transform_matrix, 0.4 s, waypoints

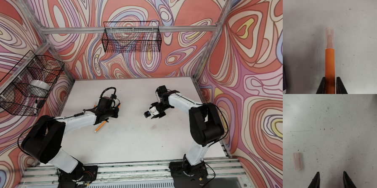R 307 -119 74, -1 51 -86, 85 46 26, 35. L 369 123 56, 60 -25 -76, -29 -95 9, 14. Camera -86 -45 792, 63 -2 -78, -4 -100 -1
right matrix: -0.531 0.847 -0.014 0.307 0.725 0.462 0.511 -0.119 0.439 0.261 -0.860 0.074; gripper: 0.035
left matrix: 0.744 -0.290 0.601 0.369 -0.168 -0.953 -0.251 0.123 0.646 0.086 -0.758 0.056; gripper: 0.014

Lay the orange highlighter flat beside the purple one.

right matrix: -0.434 0.854 -0.287 0.273 0.691 0.520 0.503 -0.149 0.579 0.020 -0.815 0.064; gripper: 0.036
left matrix: 0.751 -0.019 0.660 0.393 -0.012 -1.000 -0.015 0.148 0.660 0.004 -0.751 0.038; gripper: 0.000
